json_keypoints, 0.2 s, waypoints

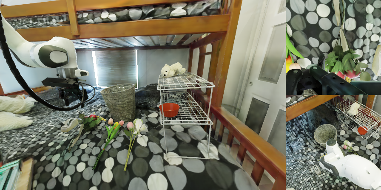R 329 309 227, -1 6 -100, -68 73 5, 88. Camera 241 -387 476, 61 73 -30, 76 -64 -1
{"arm": {"points": [330.5, 301.3, 347.0, 365.9, 269.3, 224.4, 292.6, 348.4, 230.1]}}

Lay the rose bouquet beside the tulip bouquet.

{"done": true}
